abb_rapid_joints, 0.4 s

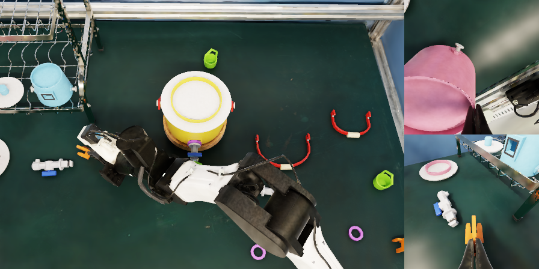R joints 54 133 79 28 -11 -5, 339 200 51, 38 82 -43, 91 -42 -1, 4. L joints 45 74 55 -73 0 81, 134 437 117, -3 -3 -100, -58 -81 4, 3. Camera -4 4 866, 43 -6 -90, -3 -100 5
T_ROB_R: MoveAbsJ [54.0,133.0,78.7,28.3,-11.0,-5.1], vmax, fine, tool0;
T_ROB_R: g_MoveTo 4.0;
T_ROB_L: MoveAbsJ [44.9,74.1,54.9,-73.0,0.4,80.9], vmax, fine, tool0;
T_ROB_L: g_MoveTo 2.8;

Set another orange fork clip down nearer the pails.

T_ROB_R: MoveAbsJ [54.6,127.4,84.0,7.8,-9.9,3.5], vmax, fine, tool0;
T_ROB_R: g_MoveTo 0.0;
T_ROB_L: g_MoveTo 0.0;
